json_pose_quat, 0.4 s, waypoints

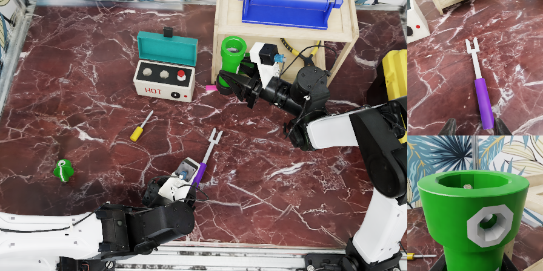R 406 -33 169, 50 87 2, 87 -50 -4, 40. L 169 59 73, 74 -37 -57, -51 -85 -10, 37. Camera -49 19 822, 41 0 -91, 2 -100 1
{"right": {"position": [0.406, -0.033, 0.169], "rotation": [0.370, -0.614, -0.338, -0.610], "gripper": 0.040}, "left": {"position": [0.169, 0.059, 0.073], "rotation": [0.078, 0.847, -0.258, 0.458], "gripper": 0.037}}

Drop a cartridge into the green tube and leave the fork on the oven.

{"right": {"position": [0.401, -0.031, 0.155], "rotation": [0.366, -0.606, -0.362, -0.606], "gripper": 0.000}, "left": {"position": [0.159, 0.052, 0.057], "rotation": [0.090, 0.851, -0.185, 0.482], "gripper": 0.038}}
